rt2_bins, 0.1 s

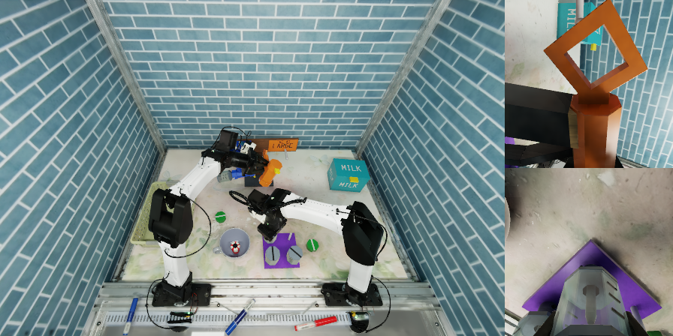R 204 -18 82, 1 1 -100, 73 -69 0, 50. L 399 -2 267, 7 -93 -35, 7 -35 93, 23. Camera -128 61 883, 64 -1 -77, 0 -100 1

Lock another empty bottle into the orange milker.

0 127 126 133 126 129 127 235 127 130 129 128 138 130 255
